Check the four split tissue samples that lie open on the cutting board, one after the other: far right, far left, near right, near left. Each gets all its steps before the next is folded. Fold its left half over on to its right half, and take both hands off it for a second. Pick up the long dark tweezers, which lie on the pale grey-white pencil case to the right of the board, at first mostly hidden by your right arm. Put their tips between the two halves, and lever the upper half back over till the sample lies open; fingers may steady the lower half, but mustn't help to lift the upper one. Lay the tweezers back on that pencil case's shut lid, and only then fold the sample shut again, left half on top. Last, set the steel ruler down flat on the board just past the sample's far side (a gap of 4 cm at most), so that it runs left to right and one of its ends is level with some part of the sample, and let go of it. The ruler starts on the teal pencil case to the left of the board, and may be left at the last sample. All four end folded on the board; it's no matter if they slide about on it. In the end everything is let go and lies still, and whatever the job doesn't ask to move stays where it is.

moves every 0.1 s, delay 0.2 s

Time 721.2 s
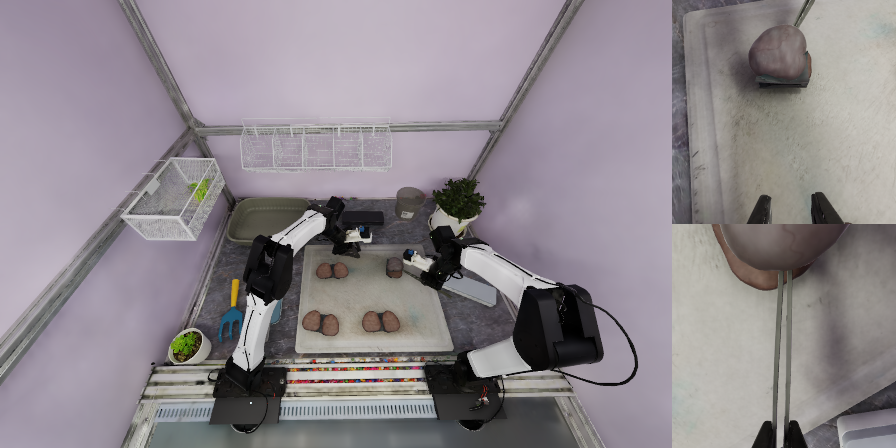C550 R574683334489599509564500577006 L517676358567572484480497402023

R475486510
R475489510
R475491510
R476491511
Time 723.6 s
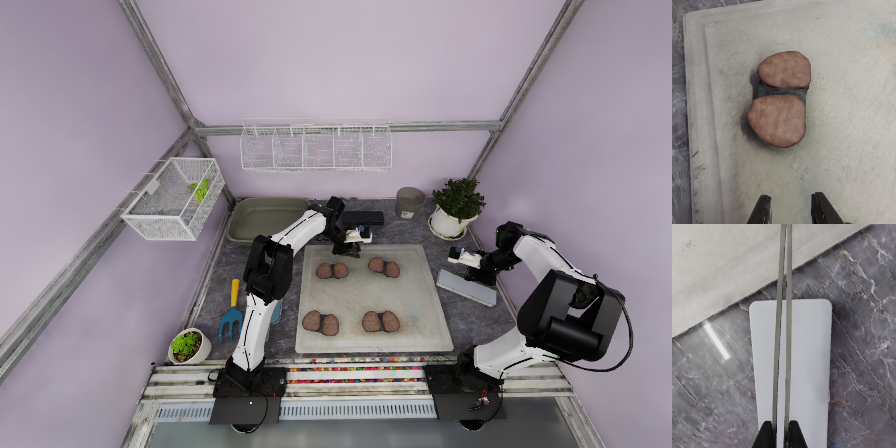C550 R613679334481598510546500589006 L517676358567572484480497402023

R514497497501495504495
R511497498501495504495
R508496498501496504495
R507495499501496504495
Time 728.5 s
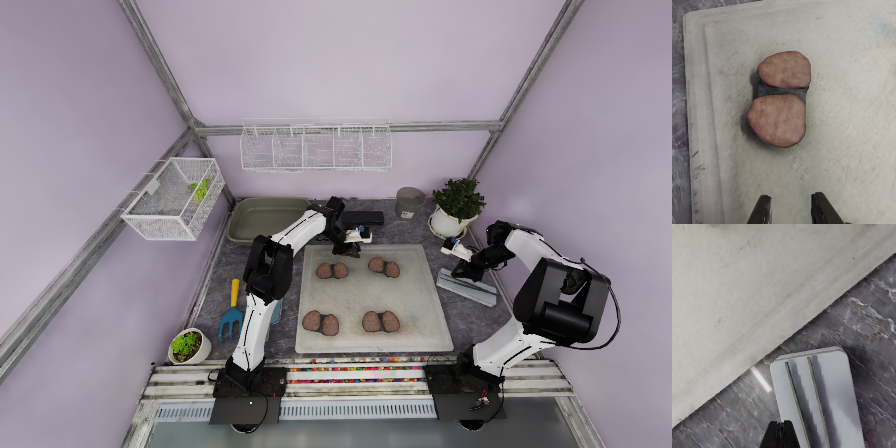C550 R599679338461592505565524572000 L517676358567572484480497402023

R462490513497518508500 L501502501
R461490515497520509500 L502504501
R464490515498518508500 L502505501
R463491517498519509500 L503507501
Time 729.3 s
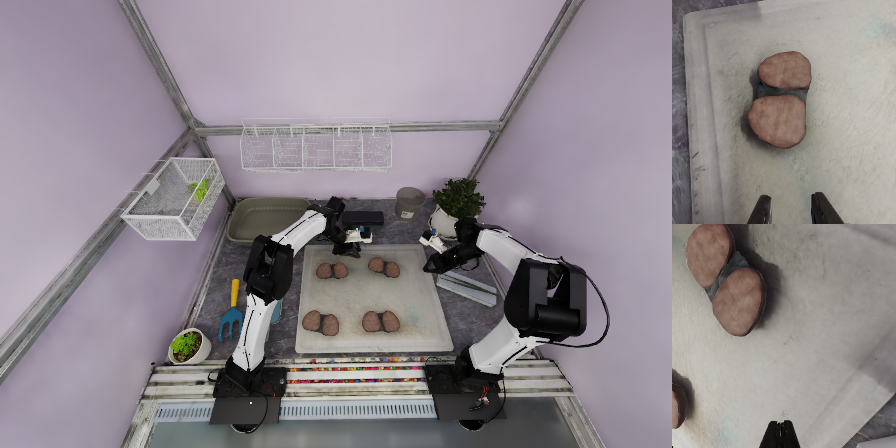C550 R575680343449586507579544542000 L518676358567572484479497402023

R483490514503510505500 L503507503
R482491513503509504500 L503507503
R484490512503507504500 L503507502
R487489512504506503500 L503508502
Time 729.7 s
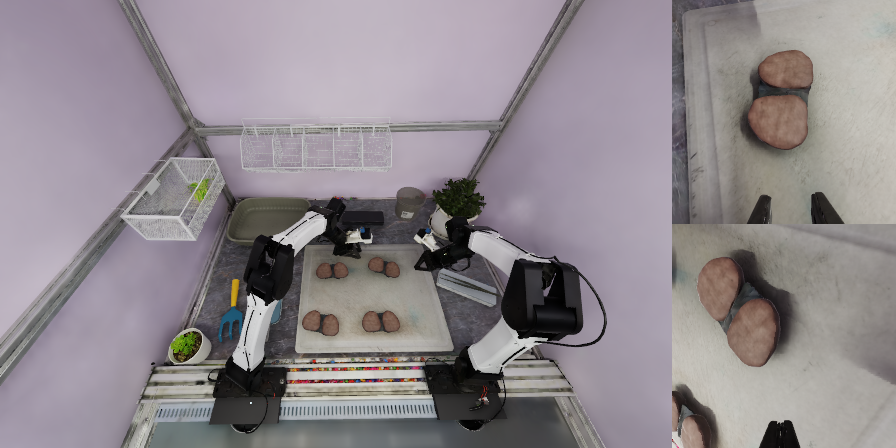C550 R569681345446584509581549532000 L518677358568572484480498402023

R489489511504505503500 L502508502
R489490510504504503500 L502508502499499501500
R489490509504504503500 L502508502
R489491509504504503500 L502507502
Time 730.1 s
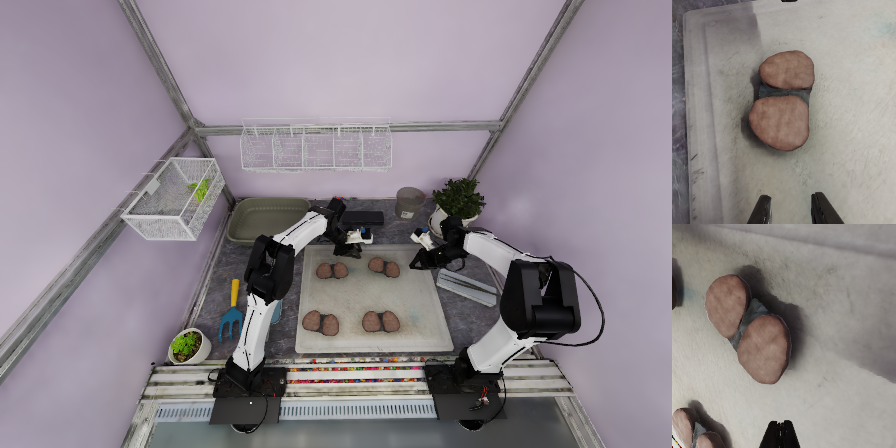C550 R565681347445583511582551526000 L519677358568572484480497402023

R492491508504503502500 L502507502
R495490508505501501500 L502506502
R497489508506500501500 L501506502
R497490507506500500500 L501506502
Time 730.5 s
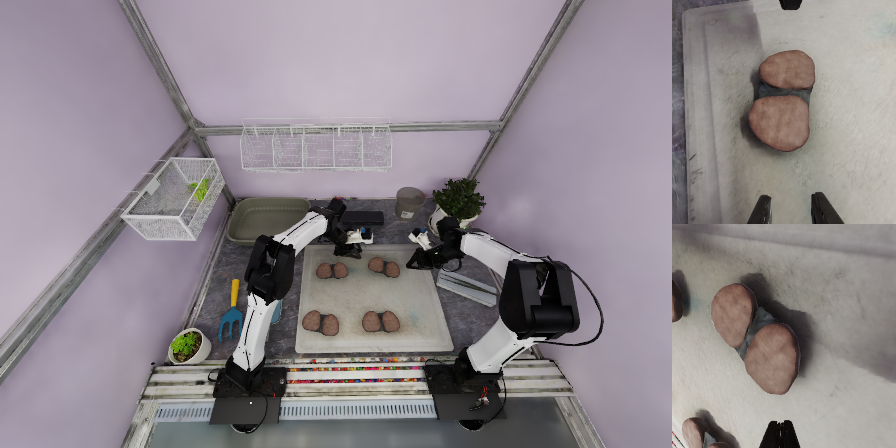C550 R563682347444582512582553522000 L519678358568572484481497402023

R497490506506499500500 L500503502
R498490506506499500500
R499490505505499500500
R499493504504499500500
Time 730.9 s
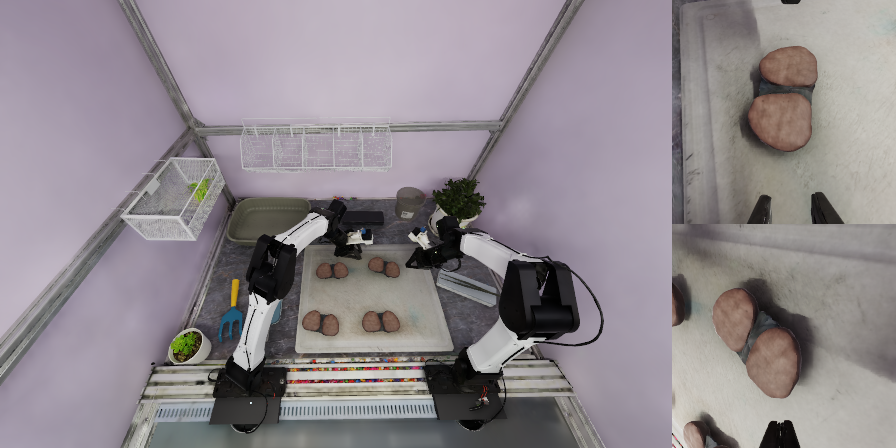C550 R563681348443581514582553523000 L519679359567572484481496402023

R499496503
R500498502
R500498501
hold
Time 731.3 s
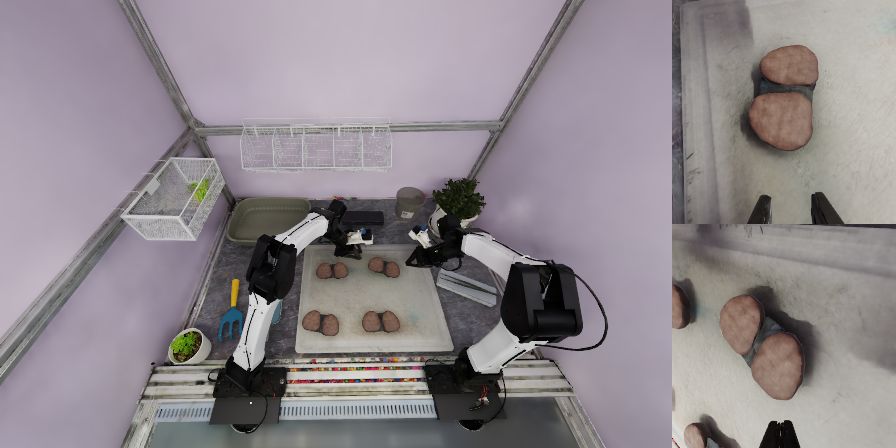C550 R563680349443581516582552524000 L519679359567573484481496402023

hold
hold
hold
hold
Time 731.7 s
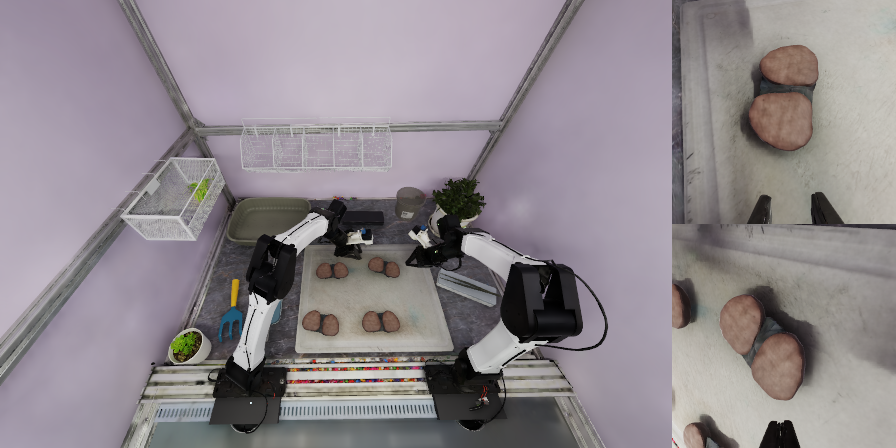C550 R563680349443581516582552525000 L519679359567573484481496402023

hold
hold
hold
hold
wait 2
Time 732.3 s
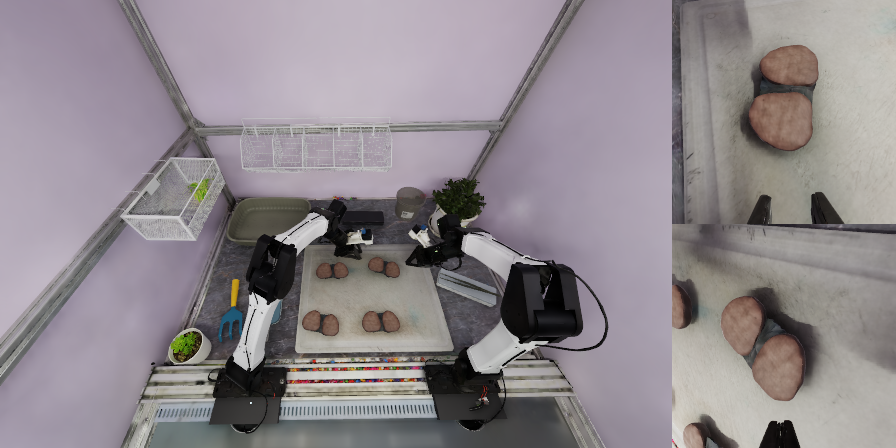C550 R563679349443581516581552525000 L519679359567573484481496402023

R488508502 L504514500
R475515504 L508528499
R468520504 L510538498500499499500
R476528503498502500500 L511544495
R489533502497504499500 L511538496
R497535503496505498500 L511528500
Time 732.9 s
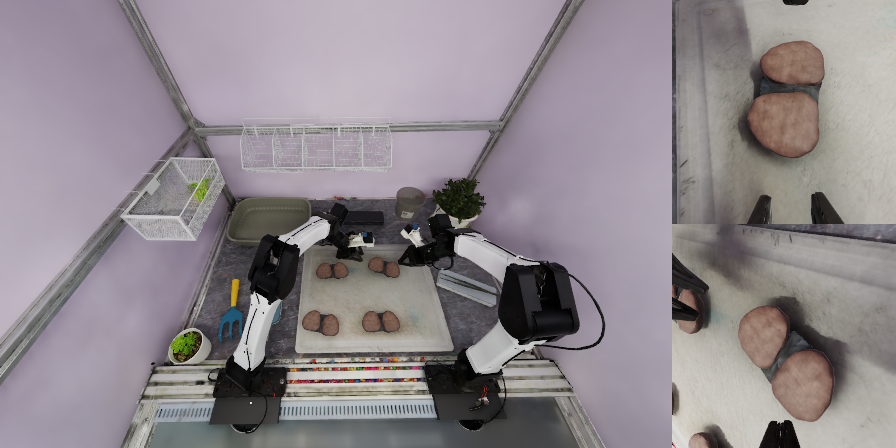C550 R553680349441579516580553530000 L521687358567572484481496402023

R501534502496504498500 L509518501
R503532502497504498500 L506513500
R503530499497503498500 L503511498
R503527498497502497500 L502510497
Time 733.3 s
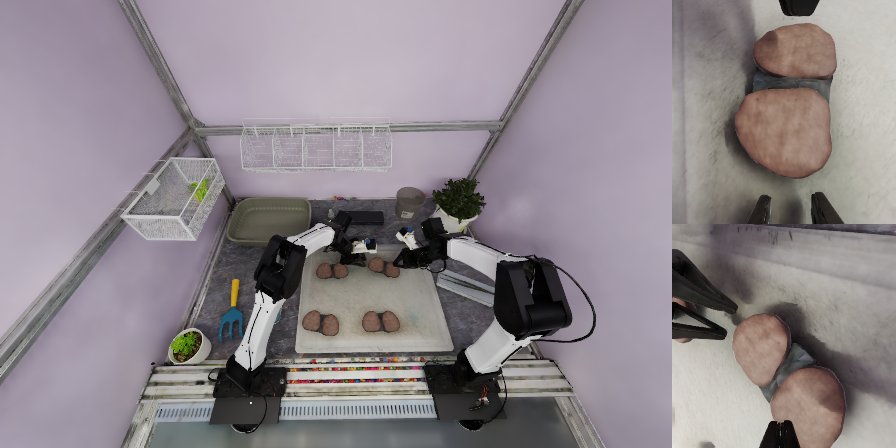C550 R552686351441579517580553528000 L525692358568572486481498402023

R504526497497502497500 L500511496
R506526497496502497500 L499511496
R507527495496502497500 L498511496
R508527495496502497500 L498511496
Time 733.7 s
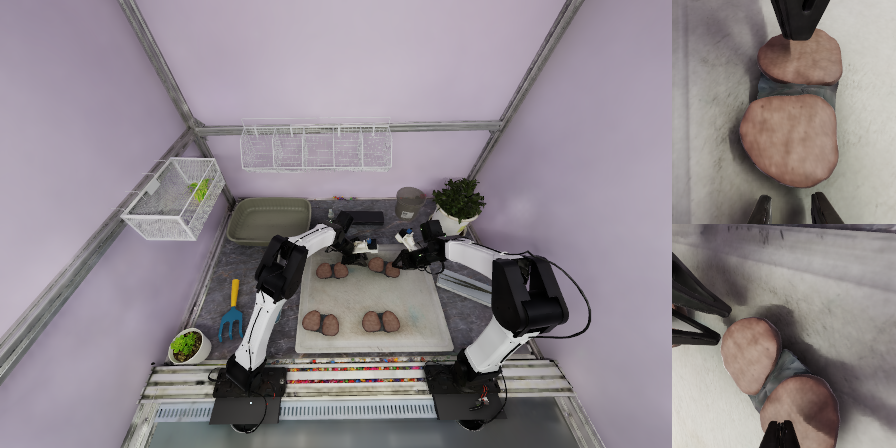C550 R552688351441579518580553528000 L526692358569571486481499402023

R507524494496502497500 L498510496
R506521495496501497500 L498509496
R505520496496501497500 L499506497
R505520496496501497500 L500502499
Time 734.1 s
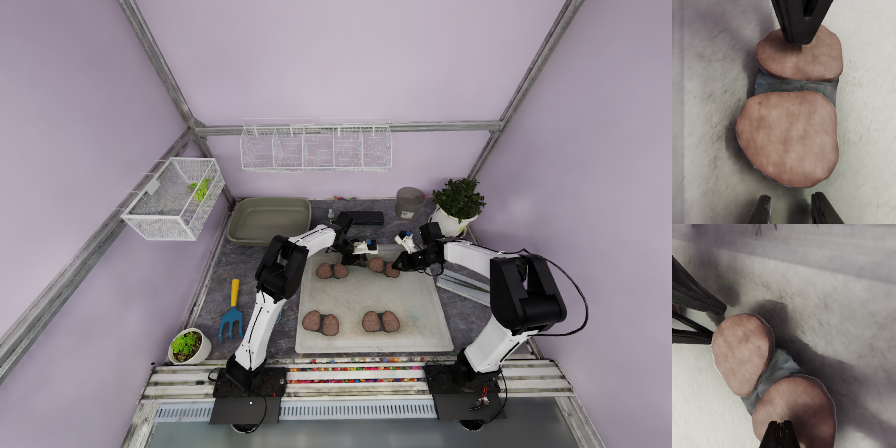C550 R552690351441579518580553528000 L525695357568572485482497402023

R505519496496501497500
R505518496497501498500
R505515496497501498500
R505513496497501498500
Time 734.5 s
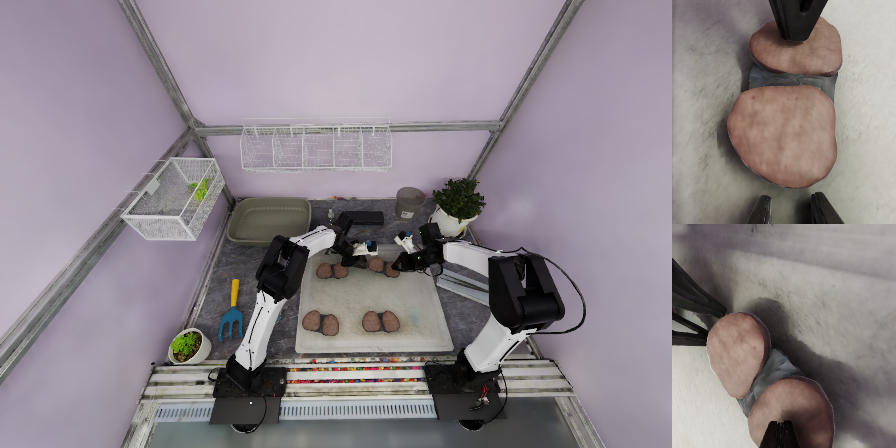C550 R552691351441579517580553527000 L525695357568572485482497402023

R505511496497501498500
R504511496497501497500
R504510496498501497500
R504510496498501497500
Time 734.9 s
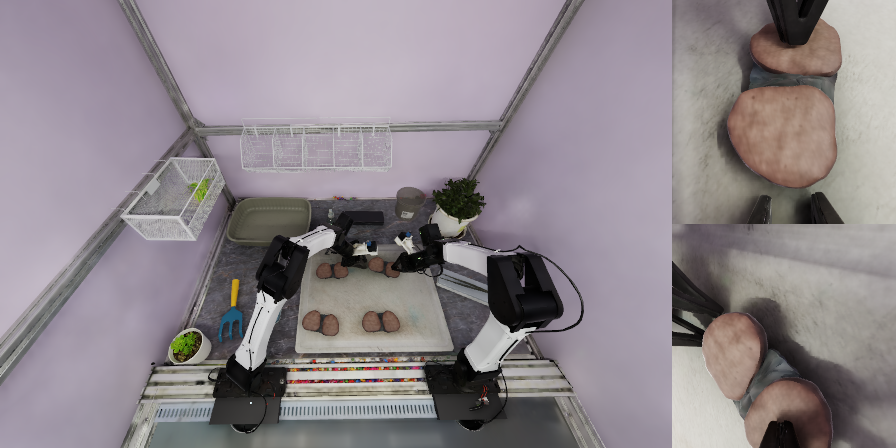C550 R552692351440579517579554527000 L525695357568572485482497402023

R504510496498501497500 L506500497
R504510496497501497500 L513500495
R504510496497501497500 L515499495
R504509496497501497500 L514498496
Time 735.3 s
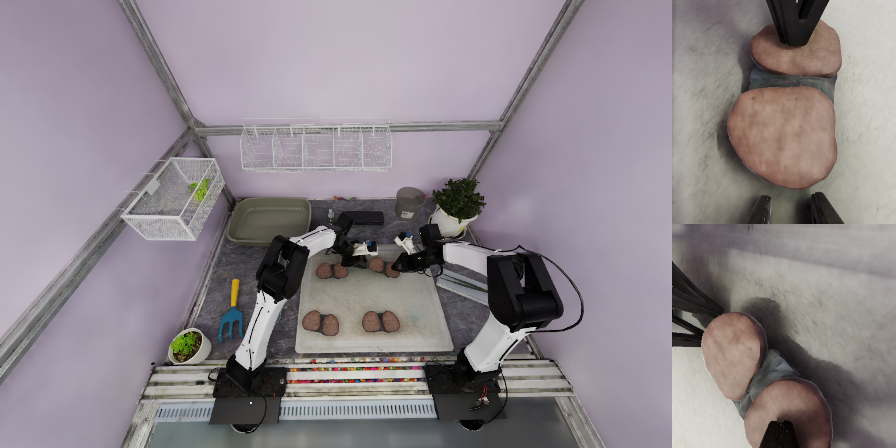C550 R552692351440578517579554527000 L527695356568572485482497402023

R504509496497501497500 L509491500
R503510496497501497500 L508485500
R503509496497501497500 L508478500
R504509496497501497500 L509471500
